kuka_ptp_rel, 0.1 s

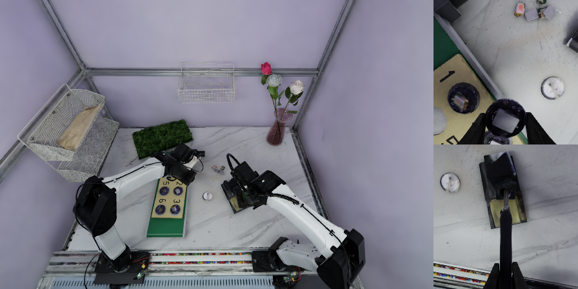R joints 37 67 60 -69 7 25, 191 -182 161, 26 5 -97, 20 -98 1, 13. L joints -36 101 76 -44 0 0, 330 65 106, 29 -21 -93, -59 -80 -1, 42. Camera -126 -59 897, 63 -1 -77, -1 -100 0

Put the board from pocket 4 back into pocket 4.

R: PTP_REL {A1 -0.19, A2 0.11, A3 -0.26, A4 0.46, A5 -0.06, A6 -0.20}
R: GRIP(0.0)
L: PTP_REL {A1 1.46, A2 -0.19, A3 -0.05, A4 -0.27, A5 0.02, A6 0.09}
L: GRIP(36.6)
